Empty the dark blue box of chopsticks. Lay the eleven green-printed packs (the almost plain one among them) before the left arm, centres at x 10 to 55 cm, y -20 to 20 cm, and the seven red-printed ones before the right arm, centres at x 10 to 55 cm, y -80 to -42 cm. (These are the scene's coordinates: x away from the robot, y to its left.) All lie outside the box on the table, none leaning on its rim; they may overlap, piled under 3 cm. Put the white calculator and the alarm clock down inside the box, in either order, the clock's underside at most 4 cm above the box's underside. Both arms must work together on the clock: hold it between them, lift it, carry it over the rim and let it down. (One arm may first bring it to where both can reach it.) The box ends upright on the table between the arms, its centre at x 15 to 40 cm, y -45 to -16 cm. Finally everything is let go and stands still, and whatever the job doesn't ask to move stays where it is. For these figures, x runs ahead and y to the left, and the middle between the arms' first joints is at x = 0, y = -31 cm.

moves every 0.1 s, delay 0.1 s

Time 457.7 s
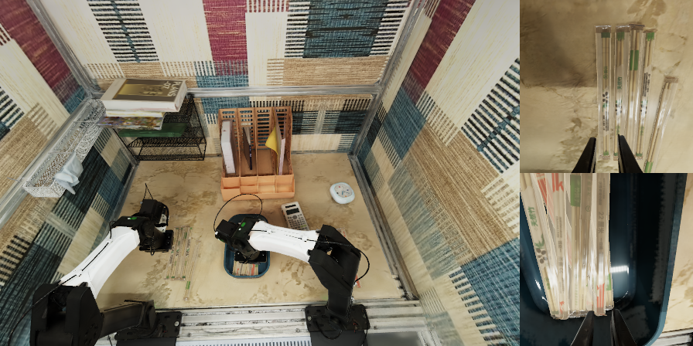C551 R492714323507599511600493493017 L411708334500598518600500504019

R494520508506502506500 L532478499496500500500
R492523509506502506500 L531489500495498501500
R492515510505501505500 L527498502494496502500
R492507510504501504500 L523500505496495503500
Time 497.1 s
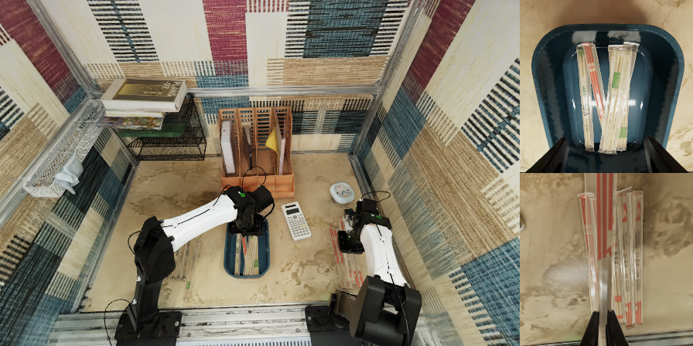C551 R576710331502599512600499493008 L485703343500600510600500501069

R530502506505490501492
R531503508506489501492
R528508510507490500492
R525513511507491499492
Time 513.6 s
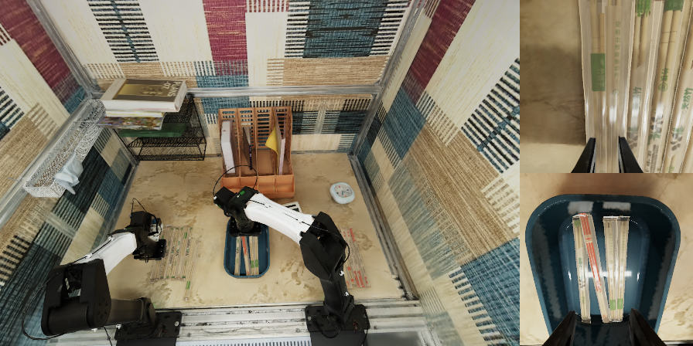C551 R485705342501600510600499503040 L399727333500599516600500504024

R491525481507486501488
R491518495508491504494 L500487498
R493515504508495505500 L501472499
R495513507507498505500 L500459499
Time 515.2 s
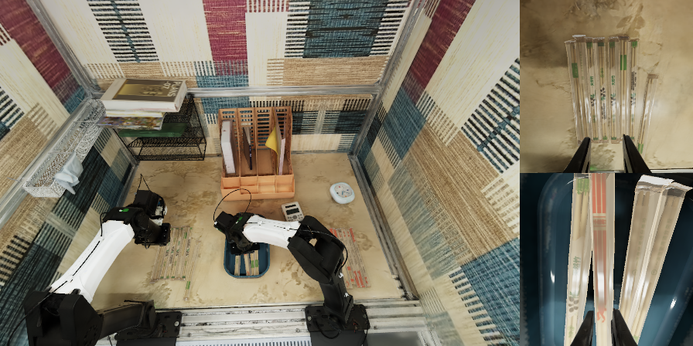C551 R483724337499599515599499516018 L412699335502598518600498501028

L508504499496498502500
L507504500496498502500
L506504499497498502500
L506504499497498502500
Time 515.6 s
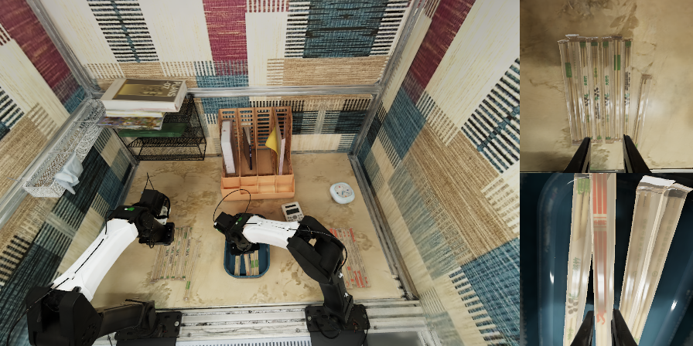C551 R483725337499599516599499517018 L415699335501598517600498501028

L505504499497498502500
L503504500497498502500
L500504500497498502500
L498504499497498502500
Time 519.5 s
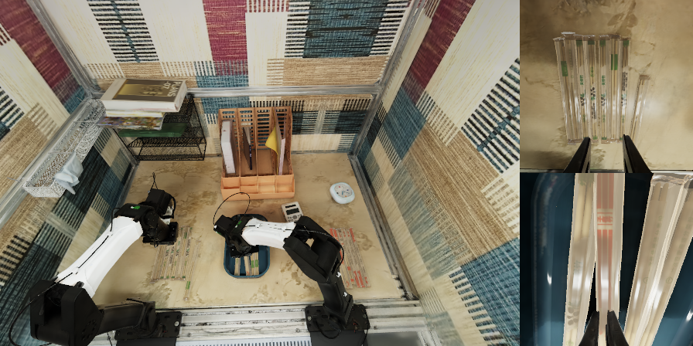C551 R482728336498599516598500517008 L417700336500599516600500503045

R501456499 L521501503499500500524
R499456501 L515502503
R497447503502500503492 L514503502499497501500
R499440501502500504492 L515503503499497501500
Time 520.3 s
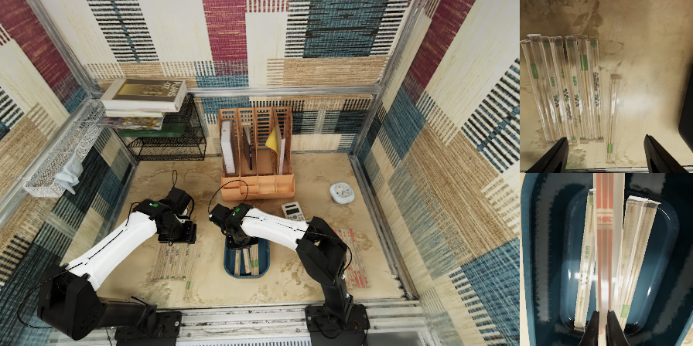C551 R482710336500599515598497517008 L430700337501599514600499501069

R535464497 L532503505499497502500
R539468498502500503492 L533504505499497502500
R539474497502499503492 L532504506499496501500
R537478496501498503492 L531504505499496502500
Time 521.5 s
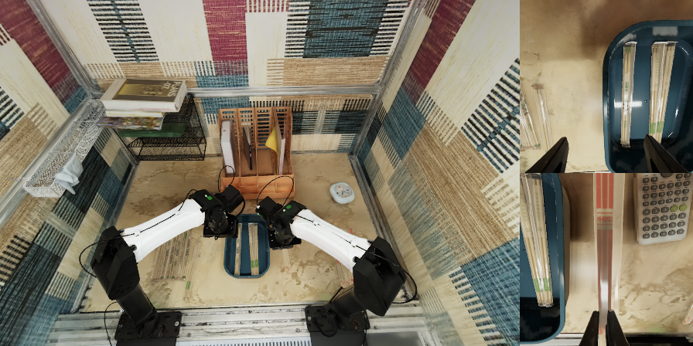C551 R519704333504599512599495511009 L466701341503599512600497499069

R530491501504497505492 L529507502498497504500
R529492501504497505492 L529508502498497504500
R529493501504496505492 L528508502498497504500
R530493501504496505492 L528509502498497504500
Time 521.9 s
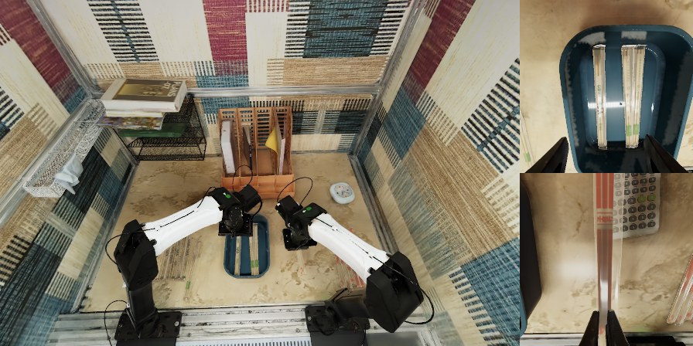C551 R531705332503599512599496509009 L479701342504599512600496499069

R531493501505496504492 L516509501498498505500
R530493502505496504492 L503509500498498505500
R530494501505495504492 L493508499498498505500
R530494502505495504492 L491507500498498505500
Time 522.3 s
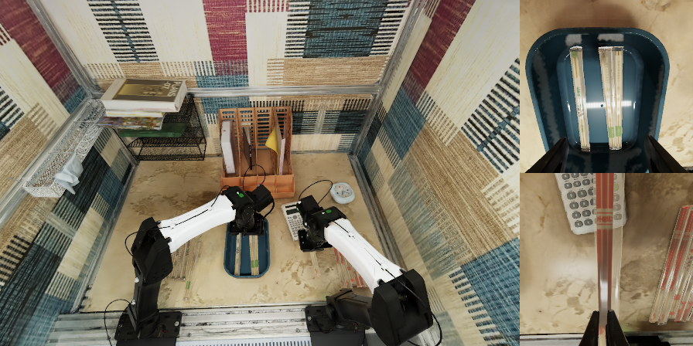C551 R543706331503599511600496506008 L486701343504599511600496500069

R530495502505495504492 L493507501499498504500
R530494502506494503492 L494507501499498504500
R530495502506494503492 L495507501499499503500
R530495503506494503492 L496506501
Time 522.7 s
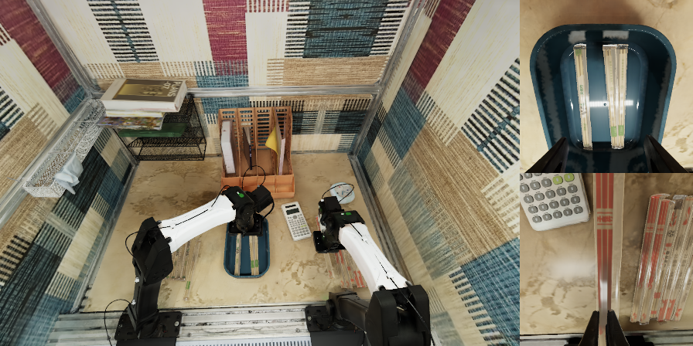C551 R557708330502599510600498503008 L485702342501599510600499501069

R530495504506494503492 L498503501
R530495504507493502492
R530495504507493502492
R530496504506493501492
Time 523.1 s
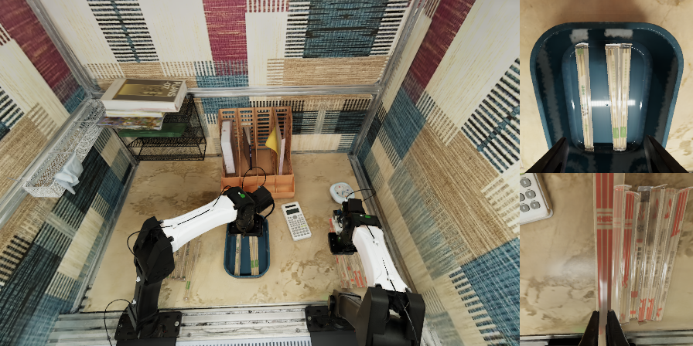C551 R568708329501599510600499501008 L485703342500600510600500501069

R531496505506493501492
R531498506506493501492
R533497507506493501492
R534495509507493500492
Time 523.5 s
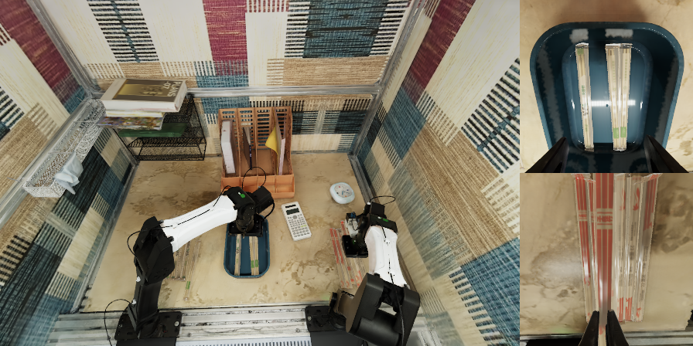C551 R580711327499600509600501500008 L485703342500600510600500501069

R534496511508494500492
R535496513509494499492
R533502514509494498492
R531508514509494498492
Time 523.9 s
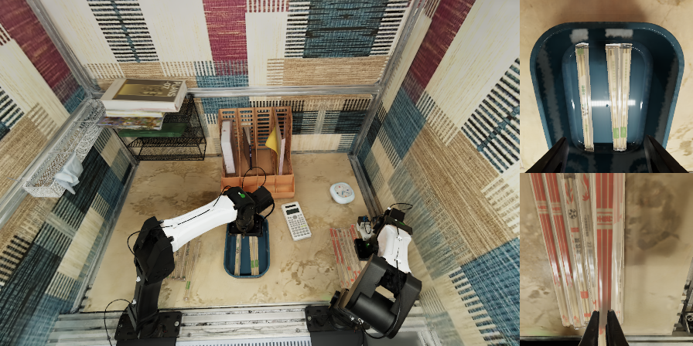C551 R589714325497600508600503499008 L485703342500600510600500501069

R523512515509494498492
R516514514509495498492
R509514512508495498492
R506507511507496498492
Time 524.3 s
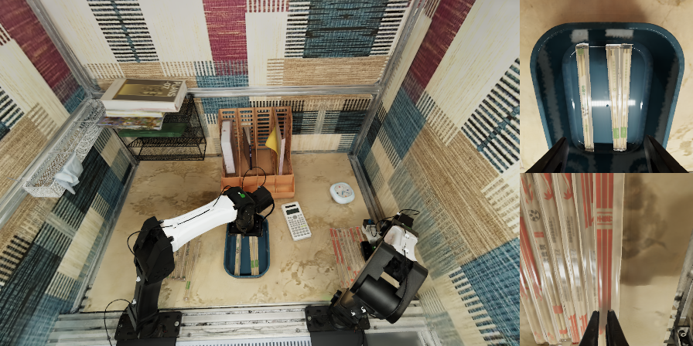C551 R595721326497599510600503501009 L485703342500600510600500501069

R506504512507497498492
R505502512507498498492
R503504510506498499492
R502504509506498499492
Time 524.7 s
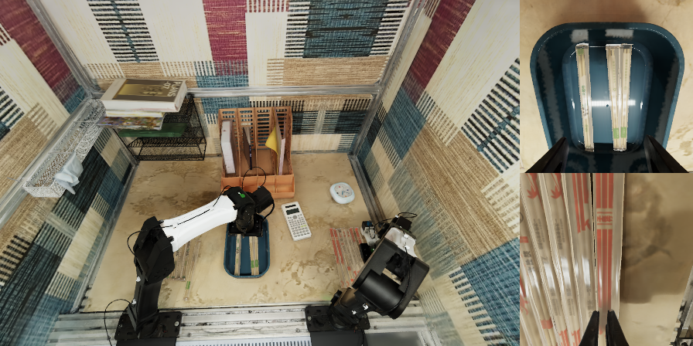C551 R596726327498599511600502503008 L485703342500600510600500501069

R502503509506498499492
R503502509506498499492
R503502509505498500492
R502502507504498500492
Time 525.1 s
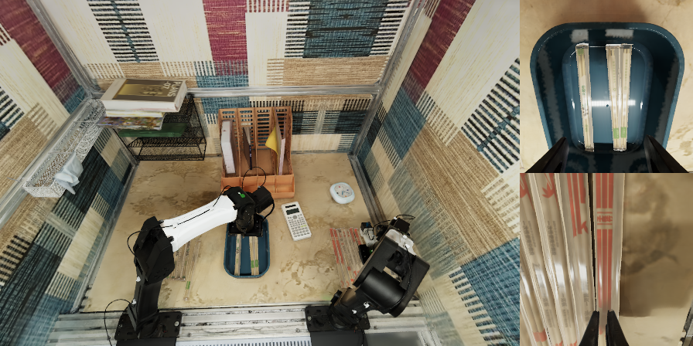C551 R597728328499599513600501503008 L485703342500600510600500501069

R501500504503498500492
R500499502
R499498501
R499498501
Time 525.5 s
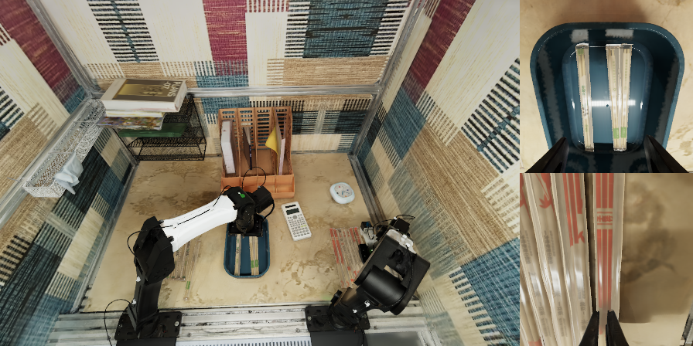C551 R597728329499599515600501503008 L485703342500600510600500501069

R499498500
R499498500
R499498500
R499498501
R499497501
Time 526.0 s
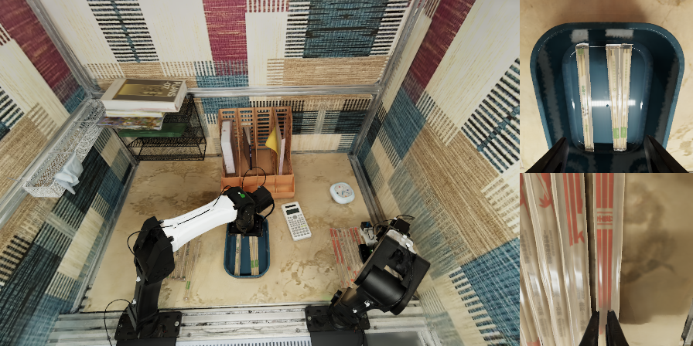C551 R597729329499599515600500505008 L485703342500600510600500501069

R499498501
R499498501
R500498501
R500498501
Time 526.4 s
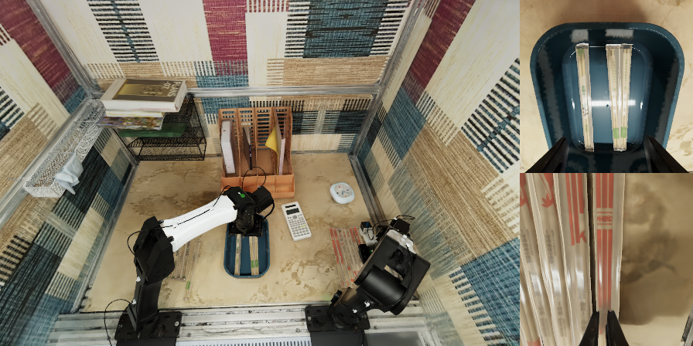C551 R597729329499599515600501505009 L485703342500600510600500501069

R500497501
R500498501
R501498502
R501499502
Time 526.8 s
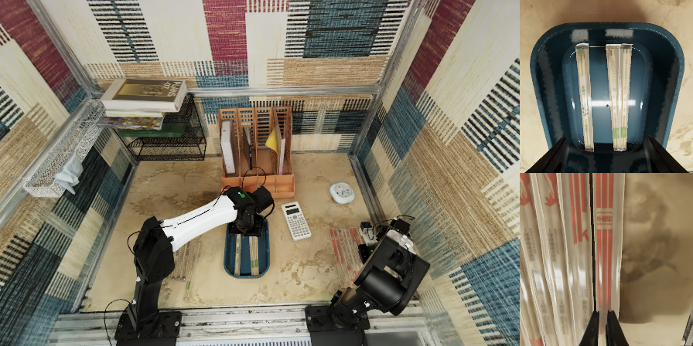C551 R597728329498599515600501505009 L485703342500600510600500501069

R501499501
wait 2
R501499501500501500514 L506505493502497500467
R501500501500501500510 L512509486504495501466
R501500501500501500508 L516515482506493501481
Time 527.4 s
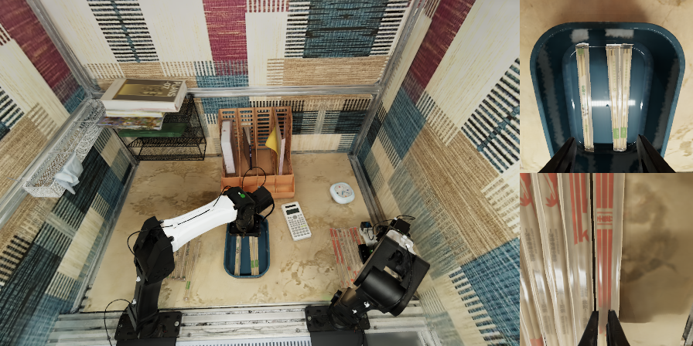C551 R597728329498599516600501505019 L485704341499600510600501503037

L519517481508492500500
R501485501 L515519489507493499500
R501470501 L509519498506493499500
R501456502 L506518504505495498500
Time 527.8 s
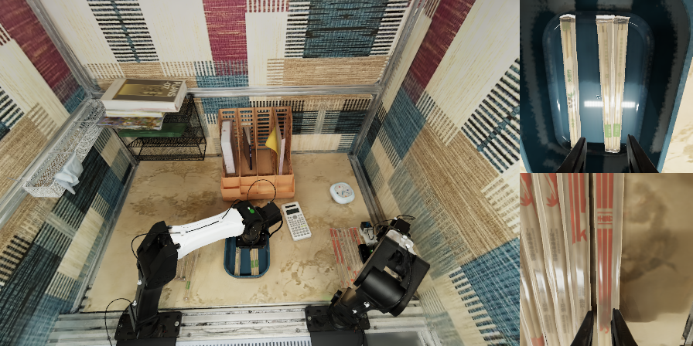C551 R596727329498599515600501505018 L489709335497599513600502505036

R501463502 L505513505505496498500
R496465499 L503514504504497499500
R492466496497500503500 L504516505503498499500
R491458498498500502500 L502520504503498499500
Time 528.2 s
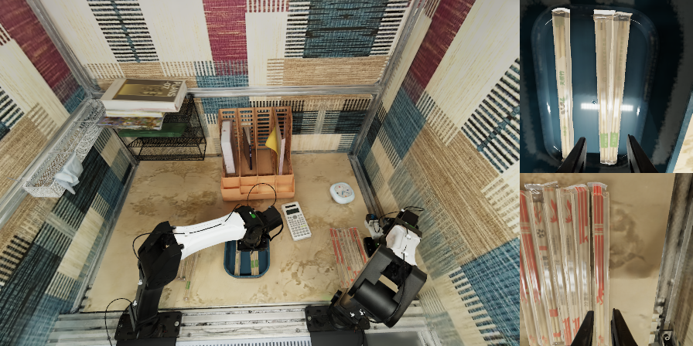C551 R598715330500598517600499504018 L490714335498599514600501508036

R494466500 L502516503
R484473505 L502519503503499500500
R475480508497500503500 L504521505503499499500
R479485508497500502500 L502519504503498499500
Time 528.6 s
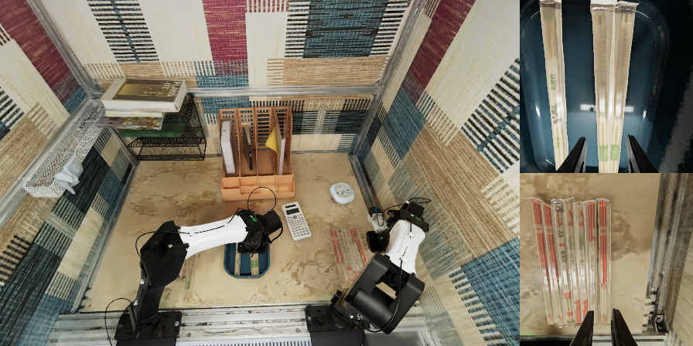C551 R595704331499598518600500505018 L490720335498599515600501508036

R482488510 L502513503
R483492509498503499500 L503504503503499499500
R482494511 L504500504503499499500
R491494508500503498500 L502499503
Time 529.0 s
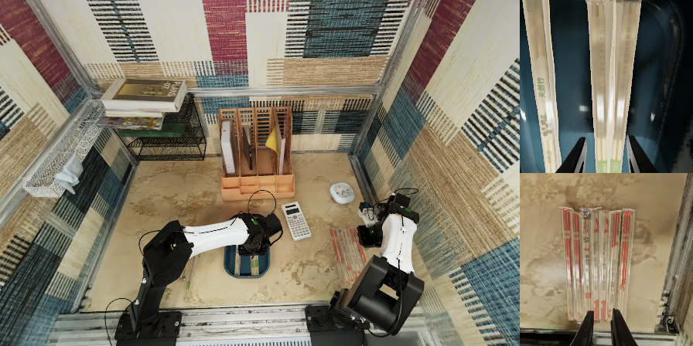C551 R586702335496599515600504507018 L490724335498599515600501508036

R495494508500503497500 L501499503
R497495508500503497500 L501500503
R495495509500501497500 L500500502
R496495508501501497500
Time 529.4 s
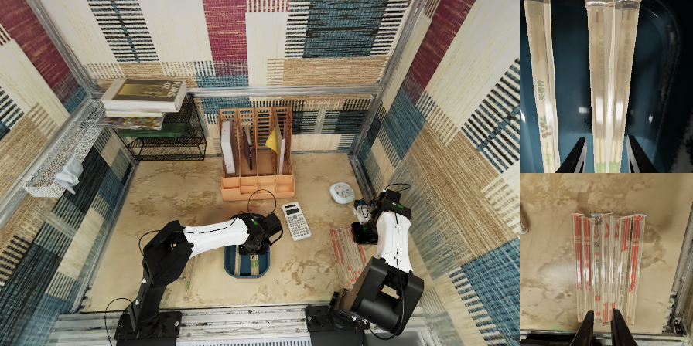C551 R583701336496599514600504505018 L490724336498599516600501509036

R497496508500502497500
R497496508500501496500
R497496508500501496500
R499496507501501497500
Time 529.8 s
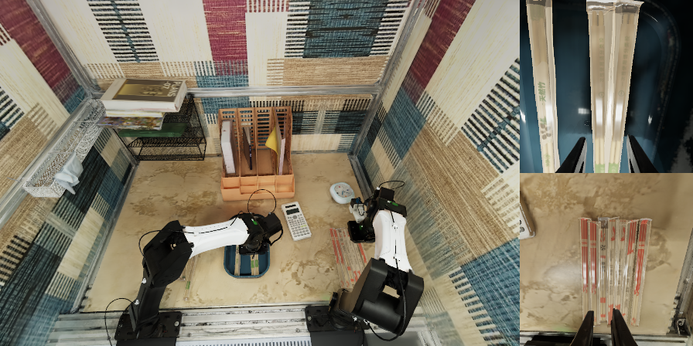C551 R580701337496599514600503505018 L490724336498599517600501509036

R502496506501501497500
R504496506501501497500
R504496506501501497500
R504496506501500497500
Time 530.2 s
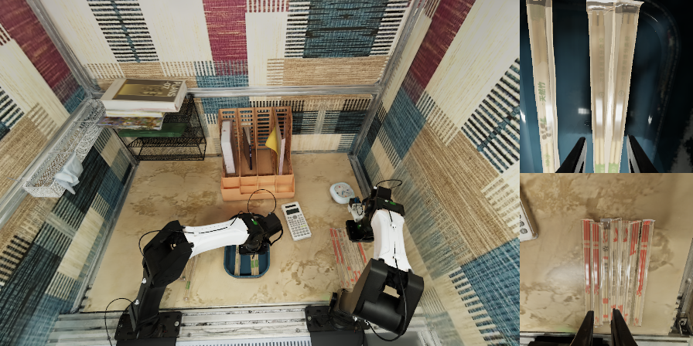C551 R580701338496599514600504503018 L490724336498599517600501509036

R504497505501500497500
R504498504501500497500
R503499503
R502500503
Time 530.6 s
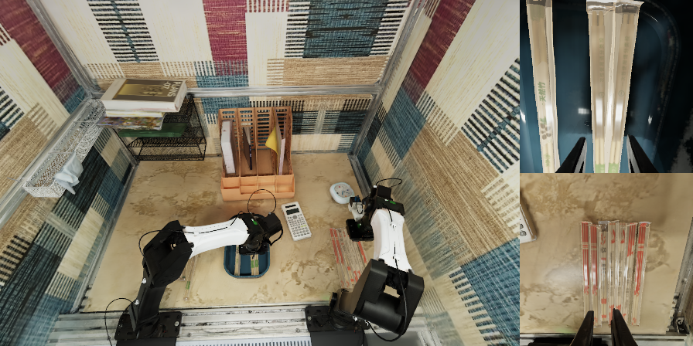C551 R580700338498599514600502503018 L490724336498599517600501509036

R502500503
R501500502
hold
hold
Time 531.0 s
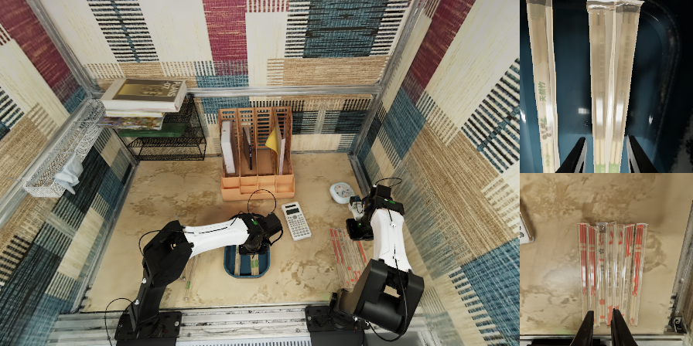C551 R581700339499599515600500503018 L490724336498599517600501509036

hold
L500503499
L501506499
L501507499
L502508500
L503509499
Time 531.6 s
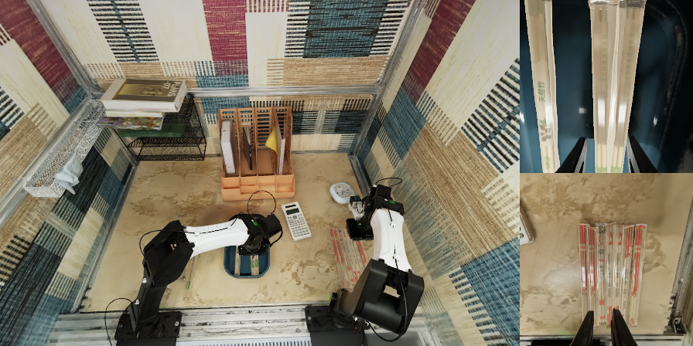C551 R581700339499599515600500503018 L489725336497599516600502509036

L503509499
L504507500
L503505499
L503502499
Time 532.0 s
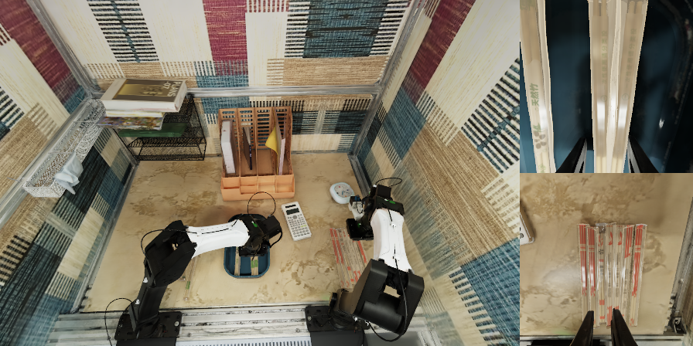C551 R581700339499599515600500503018 L490727336497599517600501509036

L503502500
L503503499
L503503499
L502502499
L502502499
L501502499
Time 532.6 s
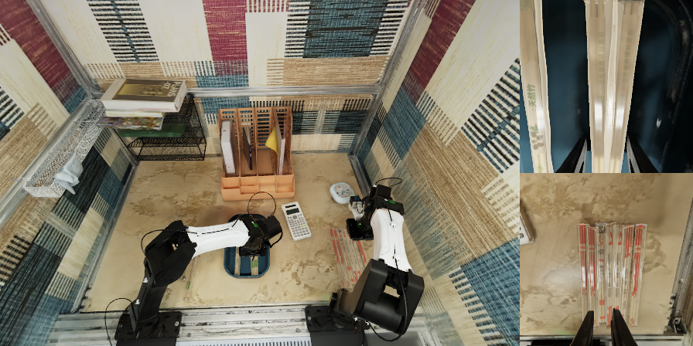C551 R581700339499599515600500503018 L490727336498598517600501509036

L500502499
L500502499
L500502499
L500502499
L500502499
L500502499
L500502499
L500502499499500500464
L500502499499500500464
L498502498499500500482
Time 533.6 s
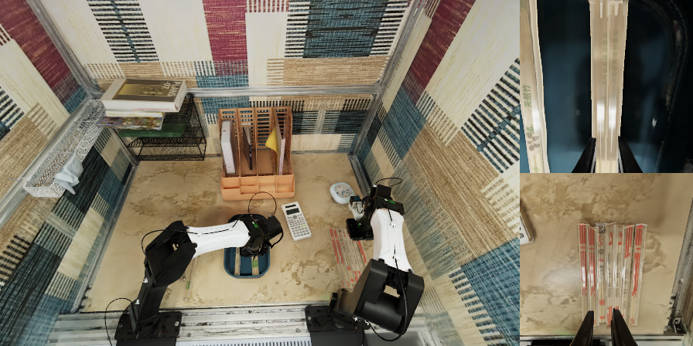C551 R581700339499599515600500503018 L491727336499598518600500509018

L498502498499500500482
L498502498499500500482
L497478498
L497455498
L496432499
L499413501
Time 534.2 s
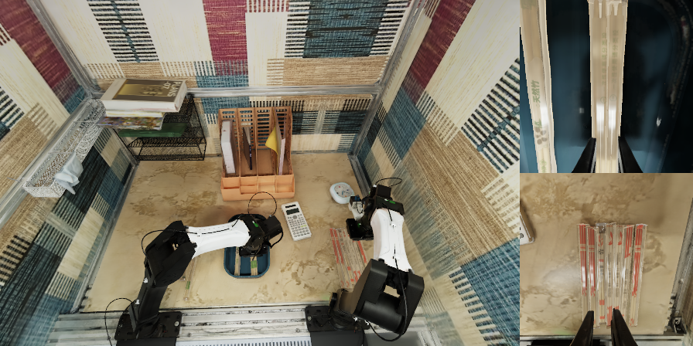C551 R581700339499599515600500503018 L490723335495599516600503509019

L498426500501500497490
L482439497
L468452494
L460460495
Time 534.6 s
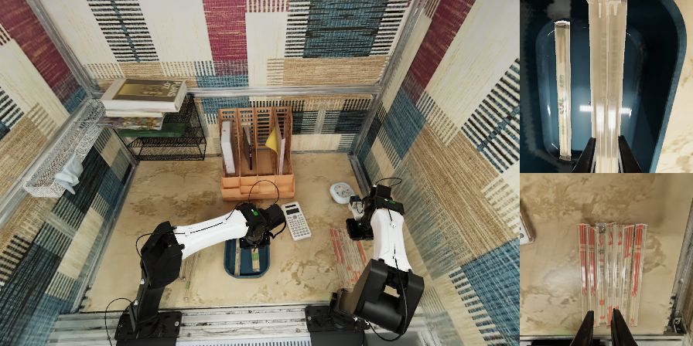C551 R581700339499599515600500503018 L491710336497599517600501509019

L457463497
L456467500
L458471501502501497490
L460475500502502496490
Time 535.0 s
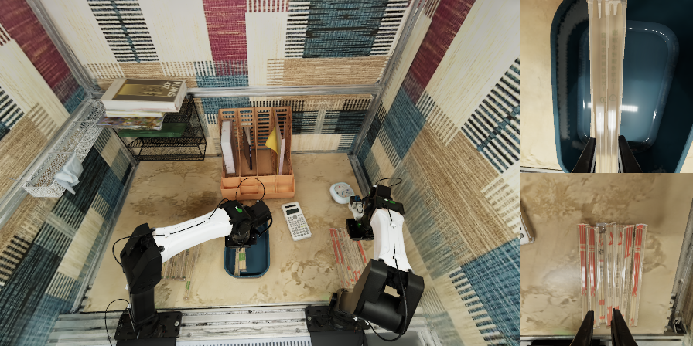C551 R581700339499599515600500503018 L478705335495599515599504510019

L461477500502502496490
L462480501503502495490
L464482503504503494490
L465484503504503494490
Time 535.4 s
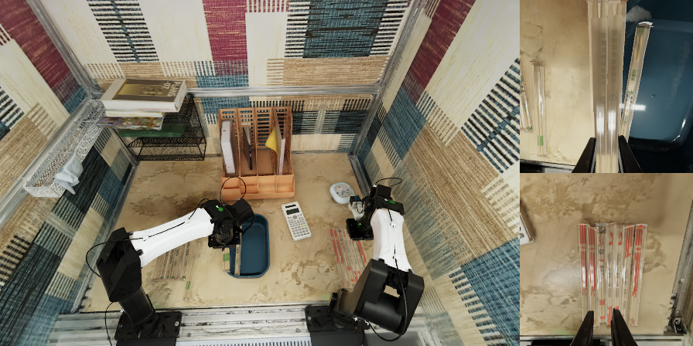C551 R581700339499599515600500503018 L463704333493599513599506510019

L466484504504503494490
L467485504504504494490
L467486504504504494490
L466487503505504495490
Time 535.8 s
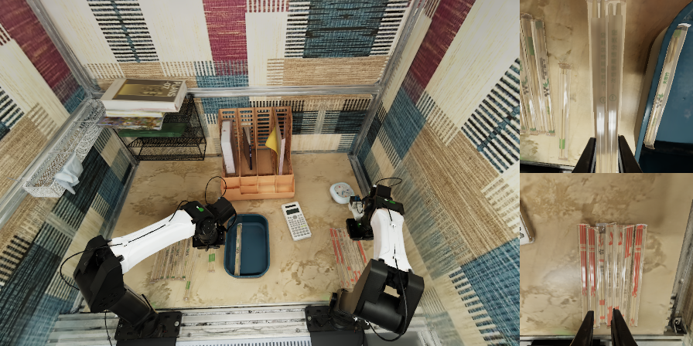C551 R581700339499599515600500503018 L452704333494599512599505510019

L467487503505504495490
L467487503505504495490
L467488503505505495490
L467489503505505495490
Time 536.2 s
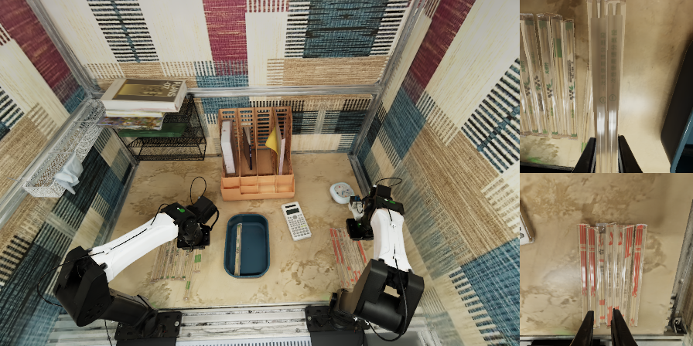C551 R581700339499599515600501503018 L440705333495599512599504510019

L467489503505505496490
L467489503505505496490
L467490503506505496490
L467491503506506496490
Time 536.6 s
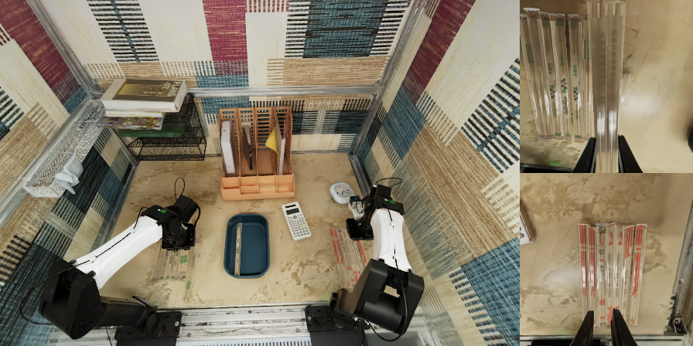C551 R581700339499599515600501503018 L426706333495599511599503510019

L467490503506506496490
L467492504506506497490
L468493504506507497490
L469497503507507497490
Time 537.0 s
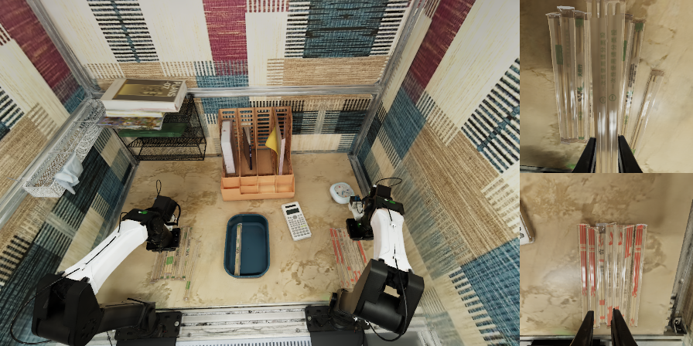C551 R581700339499599515600501503018 L415708332496599510599503510019

L470500504507507498490
L472504505508507498490
L474507507508507498490
L477511509508506498490
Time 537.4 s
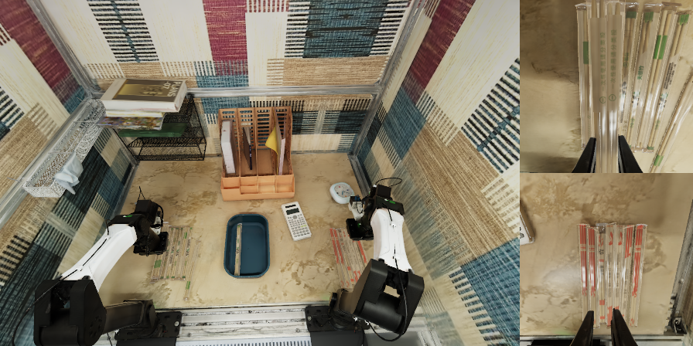C551 R581700339499599515600501503018 L404712330497600509600502509019

L479514510508506499490
L482517511508505499490
L485515512508505499490
L487510514509504500490
